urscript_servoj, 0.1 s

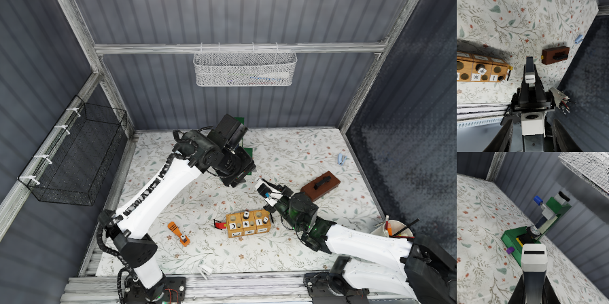R joints 46 66 23 35 17 -32, 285 -74 204, 86 49 -14, 48 -69 55, 17. L joints -46 99 118 -75 13 -79, 250 -9 318, 21 -54 -82, 41 -71 57, 40. Camera -122 54 880, 63 -1 -77, -2 -100 -1
servoj([0.8060, 1.1535, 0.3964, 0.6185, 0.3039, -0.5537]) # right
rq_move(209) # right
servoj([-0.8026, 1.7221, 2.0529, -1.3175, 0.2218, -1.3712]) # left
rq_move(145) # left

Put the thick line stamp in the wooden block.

servoj([0.8229, 1.2067, 0.4097, 0.8335, 0.2869, -0.6017]) # right
rq_move(252) # right
rq_move(144) # left
